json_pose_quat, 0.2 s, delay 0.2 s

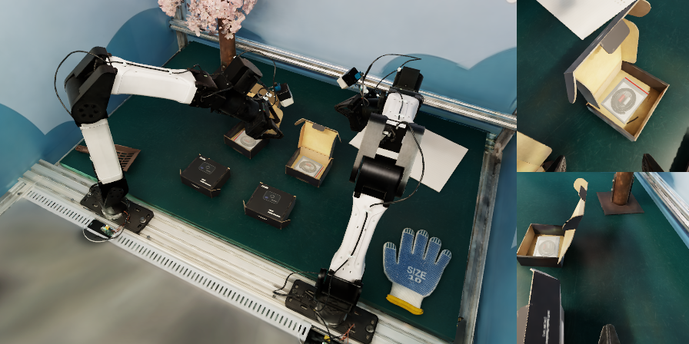R 457 -134 180, 24 85 -46, 97 -22 11, 0. L 342 -3 151, 44 -60 -67, -83 -56 -5, 54. Camera -366 -309 899, 57 29 -77, 45 -89 0
{"right": {"position": [0.457, -0.134, 0.180], "rotation": [0.288, -0.649, -0.555, -0.433], "gripper": 0.000}, "left": {"position": [0.342, -0.003, 0.151], "rotation": [0.173, 0.801, -0.437, 0.370], "gripper": 0.054}}

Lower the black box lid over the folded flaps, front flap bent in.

{"right": {"position": [0.459, -0.141, 0.120], "rotation": [0.306, -0.647, -0.557, -0.421]}, "left": {"rotation": [0.173, 0.802, -0.437, 0.370]}}
